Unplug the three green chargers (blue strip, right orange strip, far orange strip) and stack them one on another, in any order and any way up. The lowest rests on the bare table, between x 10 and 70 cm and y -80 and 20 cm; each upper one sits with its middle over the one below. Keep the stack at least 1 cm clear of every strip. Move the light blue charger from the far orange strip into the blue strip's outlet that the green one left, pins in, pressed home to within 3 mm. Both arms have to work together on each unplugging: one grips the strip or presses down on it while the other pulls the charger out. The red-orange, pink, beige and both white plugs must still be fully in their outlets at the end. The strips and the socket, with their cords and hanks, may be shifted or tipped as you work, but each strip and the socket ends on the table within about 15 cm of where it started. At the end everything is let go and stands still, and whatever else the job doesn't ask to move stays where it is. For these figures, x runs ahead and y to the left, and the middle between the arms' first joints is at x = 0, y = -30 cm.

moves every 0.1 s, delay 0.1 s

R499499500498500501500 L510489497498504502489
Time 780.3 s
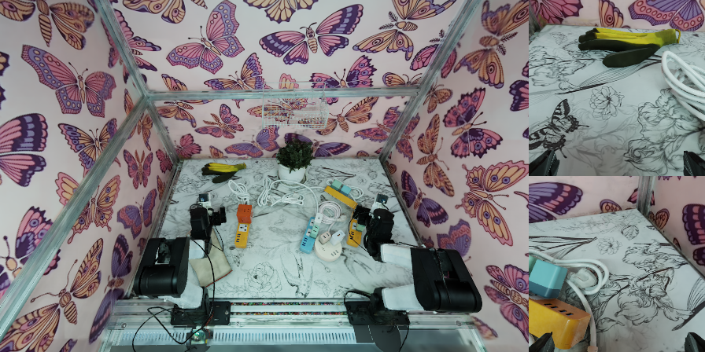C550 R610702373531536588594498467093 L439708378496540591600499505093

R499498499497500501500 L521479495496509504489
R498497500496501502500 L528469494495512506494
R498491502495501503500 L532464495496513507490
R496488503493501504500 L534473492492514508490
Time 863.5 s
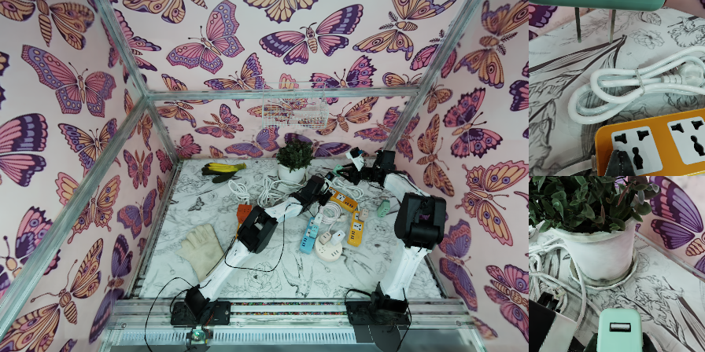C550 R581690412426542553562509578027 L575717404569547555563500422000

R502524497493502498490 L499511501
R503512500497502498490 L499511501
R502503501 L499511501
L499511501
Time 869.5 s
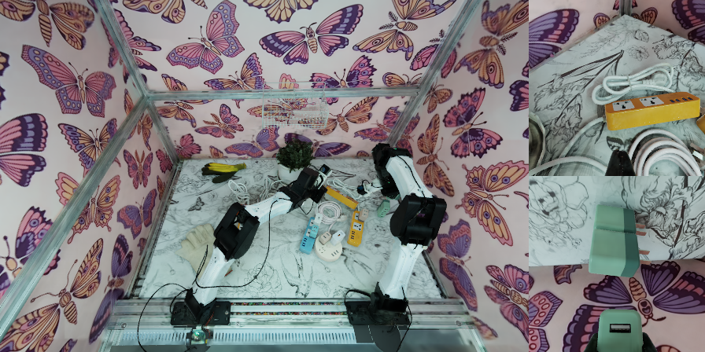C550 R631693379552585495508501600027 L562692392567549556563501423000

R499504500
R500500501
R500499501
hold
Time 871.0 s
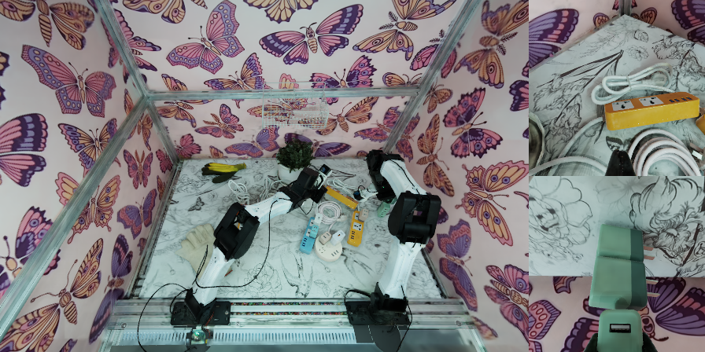C550 R629699379553585493507504600027 L562692392567549555563500423000

R500506500
R500503500
hold
hold
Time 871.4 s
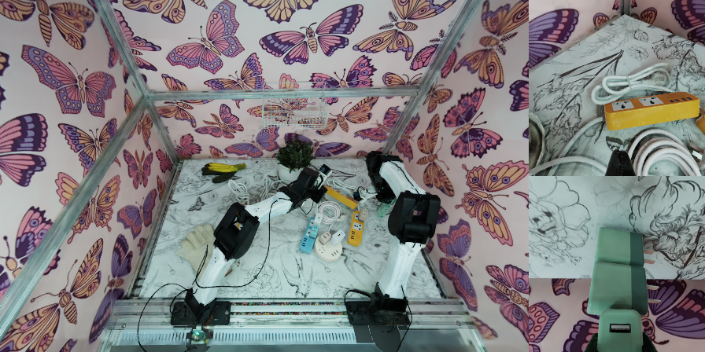C550 R630701379554584494507503600027 L562692392567549555563500423000

R499501499
R499501499
R499501499
R499501499
R498501499
R498501499
R498501499
hold
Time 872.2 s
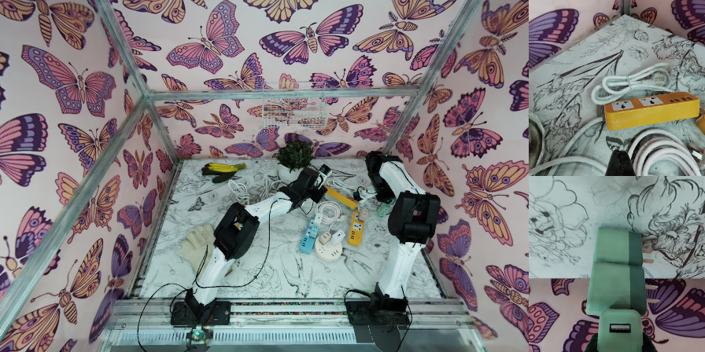C550 R630701379554584494507503600027 L562692392567549555563500423000

hold
R499500499500501501524
R499500499500501501524
R500500499500501501522
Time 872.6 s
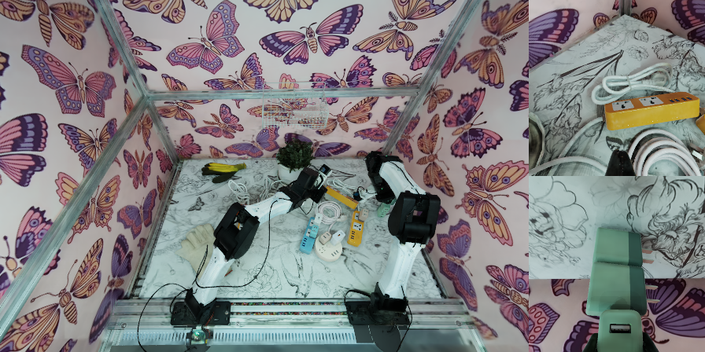C550 R629701379552585494508503600049 L562692392567549555563500423000

R501498500
R502497500
R501497500
R499488500
R496479500
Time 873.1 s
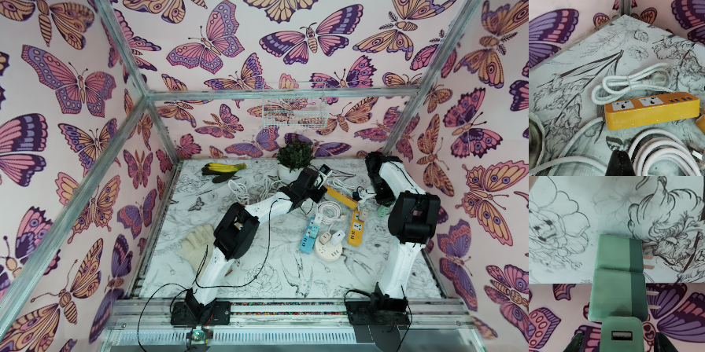C550 R629701379552585493508503600050 L562692392567549555563500423000

R494469502500498499500
R491465502500496499500
R489464500499490499500
R488463498498485499500
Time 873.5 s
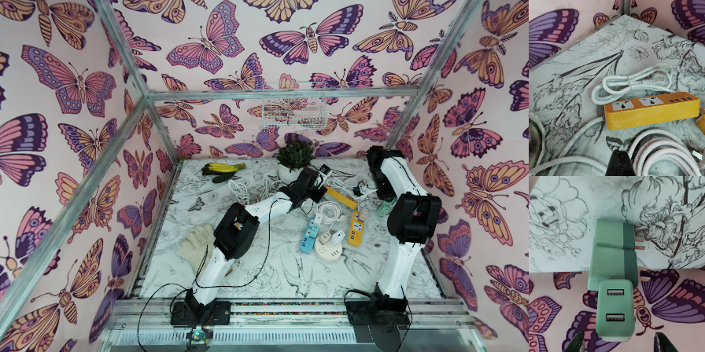C550 R627692380552585496506501600050 L562692392567549555563500423000

R492471497498487499500
R496475498500490499500
R498482500501494499500
R499487500501496499500
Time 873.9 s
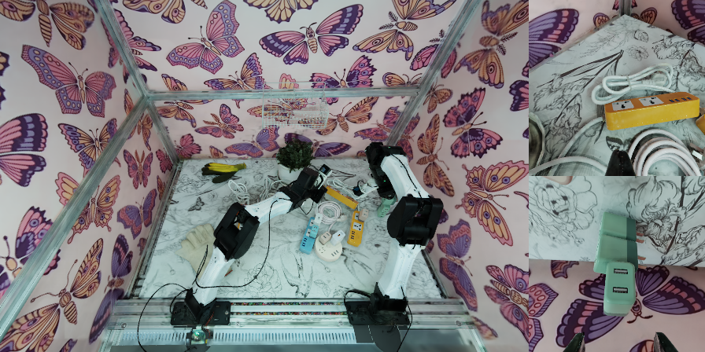C550 R625688379552585499497504600050 L562692392567549555563500423000

R499489501501497499500
R499489501502497499500
R499489502502498499500
R499491501
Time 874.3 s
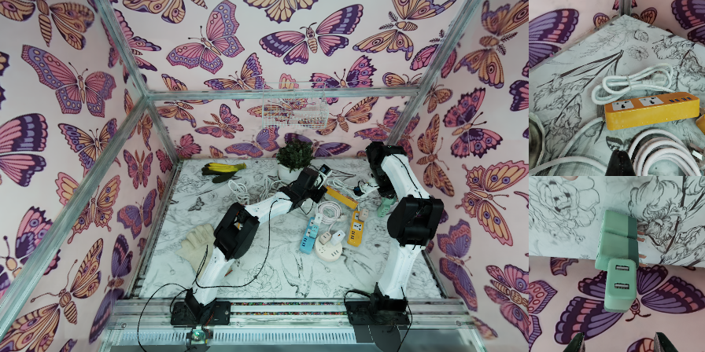C550 R625687379552585499495504600050 L562692392567549555563500423000

R500494501
hold
hold
hold
